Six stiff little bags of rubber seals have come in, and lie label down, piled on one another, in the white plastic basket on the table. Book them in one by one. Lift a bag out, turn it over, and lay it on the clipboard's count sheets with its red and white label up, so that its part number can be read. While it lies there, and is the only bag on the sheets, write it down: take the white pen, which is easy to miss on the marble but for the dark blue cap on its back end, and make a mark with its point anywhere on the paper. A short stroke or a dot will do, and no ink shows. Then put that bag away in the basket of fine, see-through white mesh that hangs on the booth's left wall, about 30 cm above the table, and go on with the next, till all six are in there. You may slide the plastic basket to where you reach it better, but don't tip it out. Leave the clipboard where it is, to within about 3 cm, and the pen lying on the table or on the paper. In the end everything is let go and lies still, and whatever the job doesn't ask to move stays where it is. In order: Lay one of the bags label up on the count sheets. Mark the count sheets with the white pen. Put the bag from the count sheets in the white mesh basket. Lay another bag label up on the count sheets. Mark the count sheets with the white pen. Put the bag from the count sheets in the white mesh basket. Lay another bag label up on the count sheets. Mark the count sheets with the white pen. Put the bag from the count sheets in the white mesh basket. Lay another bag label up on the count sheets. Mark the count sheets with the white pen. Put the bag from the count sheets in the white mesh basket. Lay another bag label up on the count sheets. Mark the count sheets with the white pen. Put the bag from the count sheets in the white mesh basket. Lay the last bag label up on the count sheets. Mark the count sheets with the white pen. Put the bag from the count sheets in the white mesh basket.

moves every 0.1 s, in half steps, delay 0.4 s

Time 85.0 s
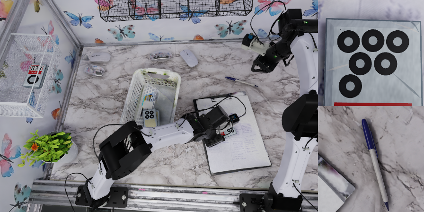C565 R573677370474594521563500578036 L536708314547587516533500406057

R494638534516456517500 L490480500
R493648532512460516500 L485460497
R491620525509472512500 L465424490
R491590516509482510500 L447388484
R490554511506490509500 L450378487504500493500
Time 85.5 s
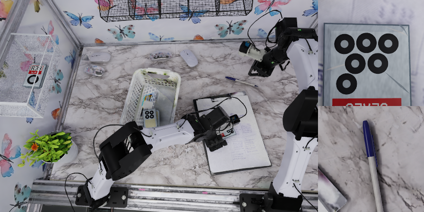C565 R573686371470593521555499584036 L536708313546587515532499405085

R494536510506494507500 L464382496507502488500
R493528506504496507500 L484420500507502488500
R493528497499496506500 L494456501506504490500
R493522497497496507500 L500474502504504493500
R494518499497496507500 L505470503506504490500
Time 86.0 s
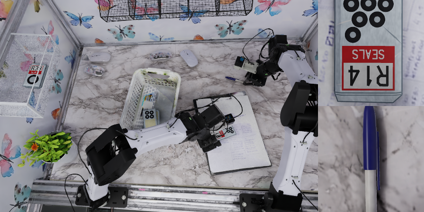C565 R573708373463591517542500591036 L528701310541590514534499406085

R496516499497496507500 L512466506507504488500
R494516499497496507500 L512466507507504488500
R496510501499498506500 L514464507507504486500
L514466509507502488500
L512476506504502491500
